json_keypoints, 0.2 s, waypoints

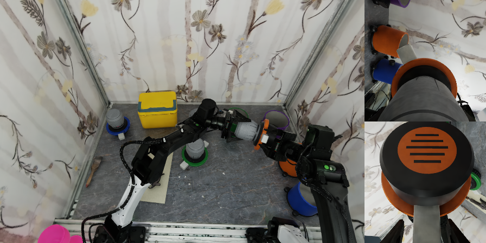R 283 -253 314, 75 46 -47, -62 28 -73, 55. L 367 -204 258, -21 -97 -8, 28 -14 95, 88. Camera -133 39 920, 63 2 -77, 2 -100 -1
{"right": {"points": [192.4, -308.0, 370.9, 306.5, -263.7, 341.7, 259.5, -242.7, 286.9]}, "left": {"points": [392.7, -87.4, 267.3, 382.3, -211.7, 309.3, 352.5, -197.1, 206.7]}}

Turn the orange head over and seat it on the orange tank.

{"right": {"points": [192.6, -307.6, 370.9, 306.8, -263.6, 341.8, 259.9, -242.5, 286.9]}, "left": {"points": [393.0, -87.5, 270.3, 379.6, -210.3, 304.3, 355.3, -198.5, 218.8]}}
